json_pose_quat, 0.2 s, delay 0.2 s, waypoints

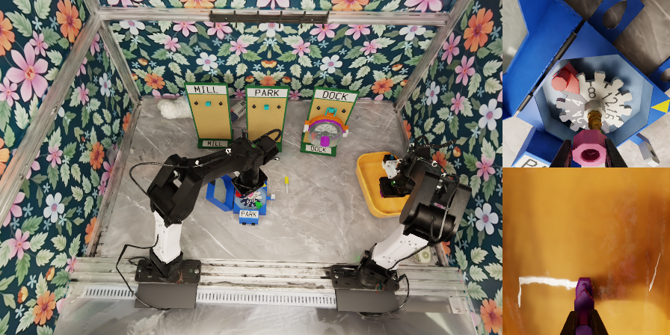R 288 -426 35, 17 0 -99, 7 -100 1, 12. L 258 60 75, -1 1 -100, 60 -80 -1, 25. Camera -187 37 990, 51 2 -86, 3 -100 0
{"right": {"position": [0.288, -0.426, 0.035], "rotation": [0.003, 0.996, 0.037, 0.086], "gripper": 0.012}, "left": {"position": [0.258, 0.060, 0.075], "rotation": [0.005, -0.948, -0.317, 0.006], "gripper": 0.025}}

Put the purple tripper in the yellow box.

{"right": {"position": [0.283, -0.425, 0.060], "rotation": [0.000, 0.996, 0.040, 0.082], "gripper": 0.034}, "left": {"position": [0.262, 0.058, 0.066], "rotation": [0.005, -0.949, -0.316, 0.005], "gripper": 0.019}}
